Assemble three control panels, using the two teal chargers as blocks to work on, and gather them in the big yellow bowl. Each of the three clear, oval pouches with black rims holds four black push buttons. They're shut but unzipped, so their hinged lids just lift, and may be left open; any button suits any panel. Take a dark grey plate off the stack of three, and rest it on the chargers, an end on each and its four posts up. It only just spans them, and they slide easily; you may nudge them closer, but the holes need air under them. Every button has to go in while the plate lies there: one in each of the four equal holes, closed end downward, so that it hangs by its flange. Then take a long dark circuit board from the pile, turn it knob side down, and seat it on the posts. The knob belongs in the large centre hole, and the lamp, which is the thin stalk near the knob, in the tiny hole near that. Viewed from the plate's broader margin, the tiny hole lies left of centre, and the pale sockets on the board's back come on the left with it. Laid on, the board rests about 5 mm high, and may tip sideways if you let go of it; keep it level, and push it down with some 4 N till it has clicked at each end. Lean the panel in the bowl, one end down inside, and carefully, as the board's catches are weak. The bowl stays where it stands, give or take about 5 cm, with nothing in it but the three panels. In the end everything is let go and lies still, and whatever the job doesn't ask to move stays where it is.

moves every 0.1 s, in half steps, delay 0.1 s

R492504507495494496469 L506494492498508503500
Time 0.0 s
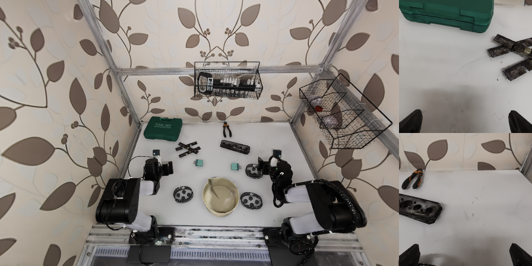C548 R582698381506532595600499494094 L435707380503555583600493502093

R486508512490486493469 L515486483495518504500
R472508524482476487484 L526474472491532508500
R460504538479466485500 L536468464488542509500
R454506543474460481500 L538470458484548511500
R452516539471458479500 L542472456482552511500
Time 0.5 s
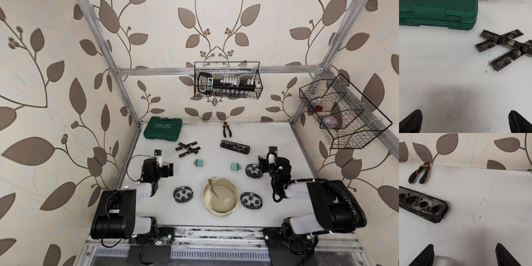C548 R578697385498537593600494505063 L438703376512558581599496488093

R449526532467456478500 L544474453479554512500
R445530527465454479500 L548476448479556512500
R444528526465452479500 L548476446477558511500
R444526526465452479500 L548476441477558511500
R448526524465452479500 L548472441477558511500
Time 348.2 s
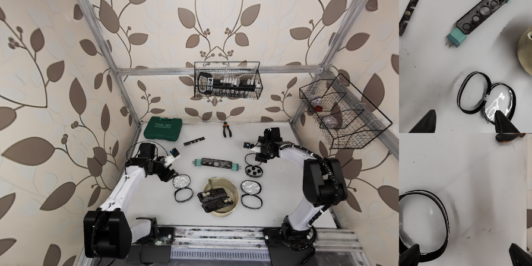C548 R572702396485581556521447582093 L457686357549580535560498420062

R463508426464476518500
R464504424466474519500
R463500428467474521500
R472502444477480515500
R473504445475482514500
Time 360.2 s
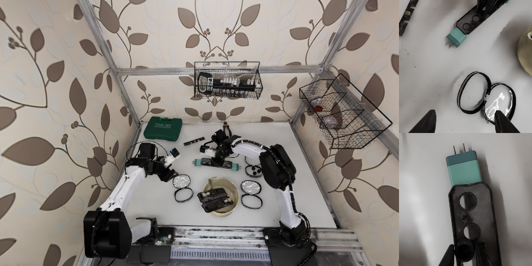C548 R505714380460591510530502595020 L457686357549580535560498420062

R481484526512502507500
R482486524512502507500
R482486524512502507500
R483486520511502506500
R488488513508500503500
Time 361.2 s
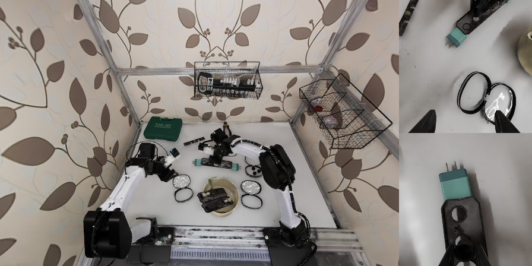C548 R502712384457589516531498595020 L457686357549580535560498420062

R502504497
R502504497
R502504497
R502504497
R502504497
R501504498
R502504497
R502504497
R501502498
R501502498
R501502498
R501502498
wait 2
R502506497
R504512495497500498500
R504514495
R504512495
R502508497
R502506497
R502508497
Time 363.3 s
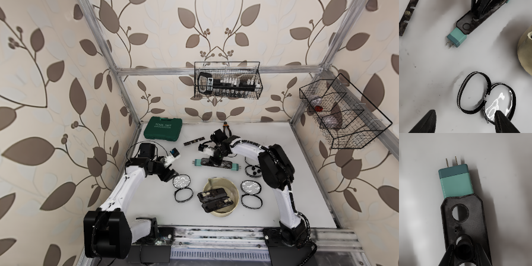C548 R503713383458589515531499595020 L457686357549580535560498420062

R502508497
R501504498
hold
hold
R500502500500500500514
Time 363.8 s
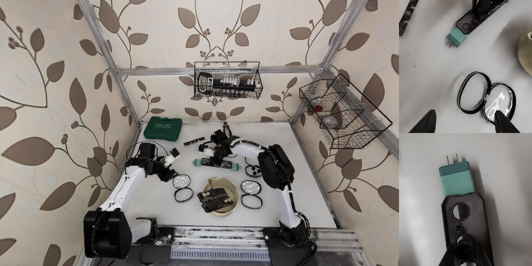C548 R503714383458590514531499595020 L457686357549580535560498420062

R499502502500500500510
R499500502500500500505
hold
hold
hold
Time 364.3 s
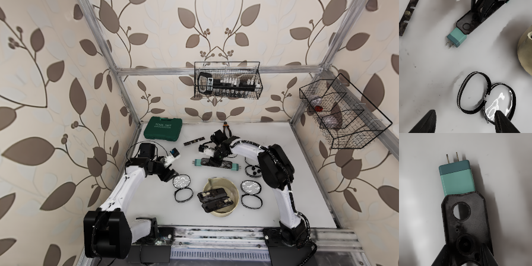C548 R503714383458590514531499595030 L457686357549580535560498420062

hold
R503474502503500502500
R506448502505500504500
R532420497506496499500
R559392491506492495500
R580400489508488493500
R595424493509488492500
R596458488507486488500
R598492475502484484500
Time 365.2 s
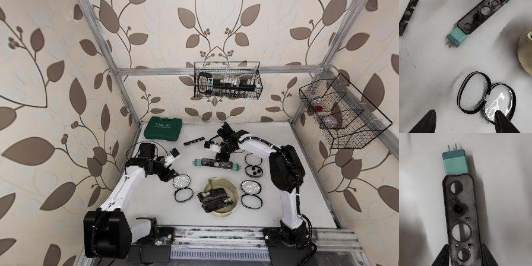C548 R514704382461591515527496596030 L457686357549580535560498420062

R597504472500482483500
R596500474502482484500
R597492480505482484500
R594488480506482485500
R594490480505482486500
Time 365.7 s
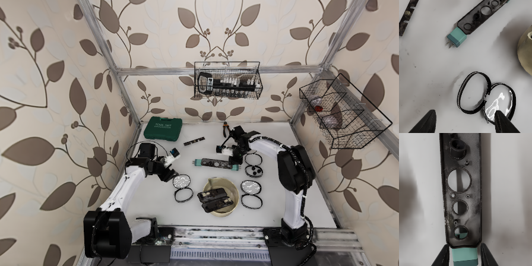C548 R534709379471595510518495598030 L457686357549580535560498420062

R595494478505482486500
R597496477503482485500
R594496477503480485500
R592496476503480485500
R588496478503482485500
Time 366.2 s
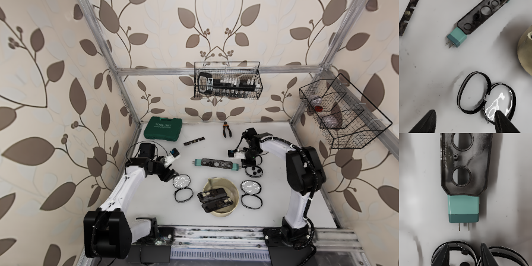C548 R551712376478597508511494599030 L457686357549580535560498420062

R579494477503482485500
R566492481504484488500
R553492482503486490500
R543494485503490492500
R535494486502492494500
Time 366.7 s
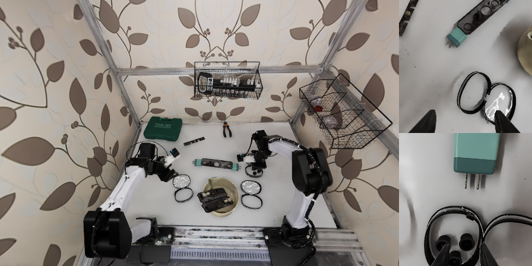C548 R564715374485599506503494600030 L457686357549580535560498420062

R528492489504494495500
R524488491504496498500
R524488491502496497500
R524488491
R523488492
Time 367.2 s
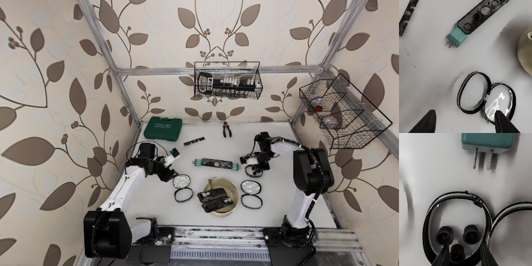C548 R569718373487599506500494600030 L457686357549580535560498420062

R520490490
R514488491
R509484492
R506482492
R507482490
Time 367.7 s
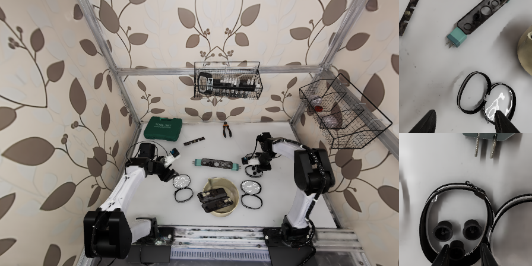C548 R571718373487599506500494600030 L457686357549580535560498420062

R506484492
R506490492
R503498492
R500502493
R501502496
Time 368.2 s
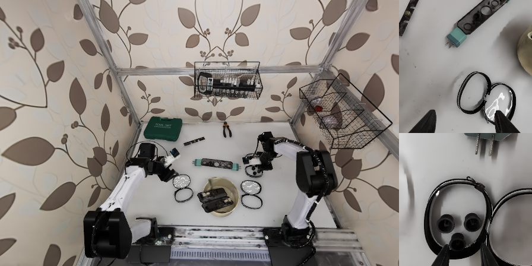C548 R571716372487599507499492600030 L457686357549580535560498420062

hold
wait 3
R500508497498500499500
R502514494496500499500
R502518491494500498500
R500522493492500497500
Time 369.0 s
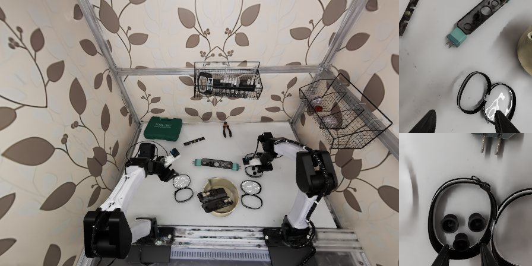C548 R572716371488599506499494600030 L457686357549580535560498420062

R502526491491500498500
R502530491488500499500
R500530490488500499500
R500524493491500498500
R501518496
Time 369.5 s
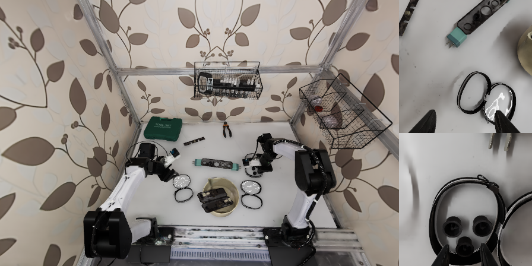C548 R572719370489599503499497600030 L457686357549580535560498420062

R500514497
R500514497
R500514497
R500512497
R498508499
hold
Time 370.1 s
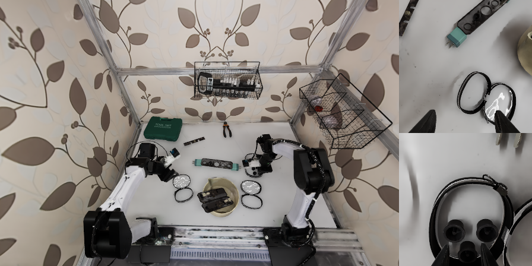C548 R572721370489599501499499600030 L457686357549580535560498420062

hold
hold
L522510511499508504491
L541518522498516509491
L561526535498524513482
L567524547498526516482
